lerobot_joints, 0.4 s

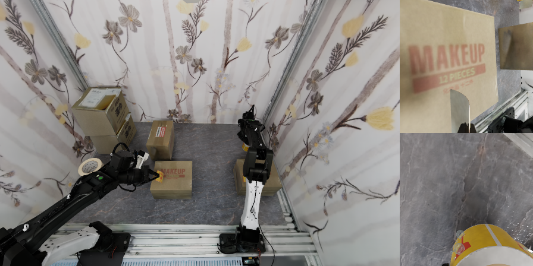R joints -8 135 123 -57 13 41, 536 -412 90, 31 -27 -91, -77 -64 -7, 19. L joints -26 62 46 -27 30 -47, 235 91 190, 33 -73 -60, -6 -65 75, 0. Camera -111 -86 883, 67 -2 -75, 0 -100 3
{"right_j1.pos": -7.9, "right_j2.pos": 135.1, "right_j3.pos": 122.8, "right_j4.pos": -56.8, "right_j5.pos": 13.2, "right_j6.pos": 41.2, "right_grip.pos": 20, "left_j1.pos": -26.5, "left_j2.pos": 61.5, "left_j3.pos": 45.5, "left_j4.pos": -27.0, "left_j5.pos": 29.8, "left_j6.pos": -47.4, "left_grip.pos": 0}

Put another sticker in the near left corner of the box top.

{"right_j1.pos": -8.0, "right_j2.pos": 137.8, "right_j3.pos": 121.5, "right_j4.pos": -55.7, "right_j5.pos": 15.4, "right_j6.pos": 41.6, "right_grip.pos": 0, "left_j1.pos": -25.0, "left_j2.pos": 61.7, "left_j3.pos": 43.3, "left_j4.pos": -27.5, "left_j5.pos": 32.7, "left_j6.pos": -48.7, "left_grip.pos": 0}
